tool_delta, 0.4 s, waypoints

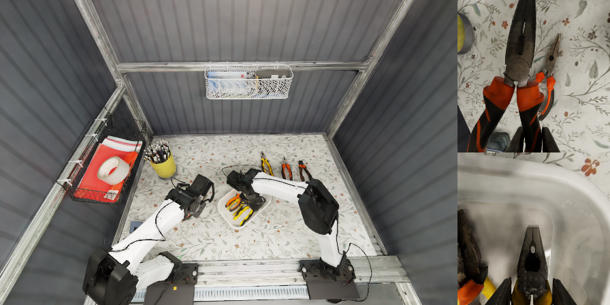R 111 837 355, 20 98 8, 70 -9 -71, 37. L -168 751 324, -21 89 41, 82 39 -42, 15. Camera 884, -1 78 62, 100 1 0

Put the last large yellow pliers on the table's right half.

R512497441508500501463 L500500500500501500485
